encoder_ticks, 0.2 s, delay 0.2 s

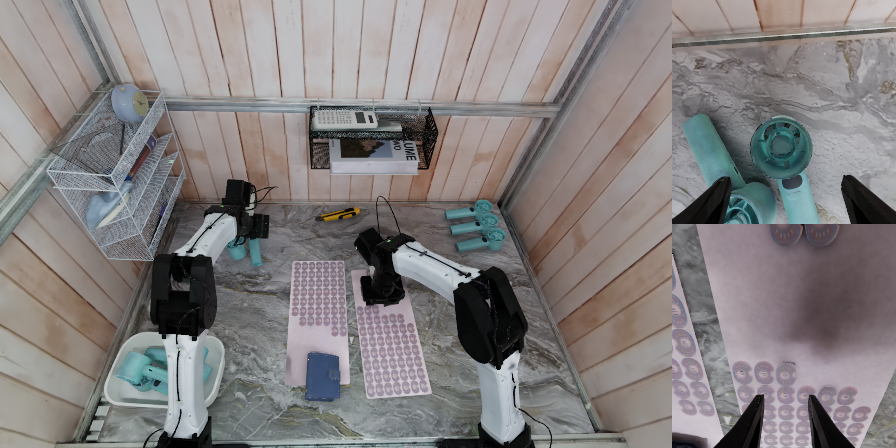R joints 31 121 92 -59 0 27, 349 -95 44, 2 2 -100, 6 -100 -2, 37. L joints -4 131 108 -33 -3 0, 579 269 82, 57 1 -82, -4 -100 -4, 80. Camera -93 48 896, 64 -3 -76, -2 -100 3
2405,3426,3097,1373,2048,2356,37,1999,3539,3278,1675,2015,2042,80

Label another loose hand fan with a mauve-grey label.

2410,3433,3078,1400,2056,2359,36,2002,3578,3313,1678,2011,2035,80
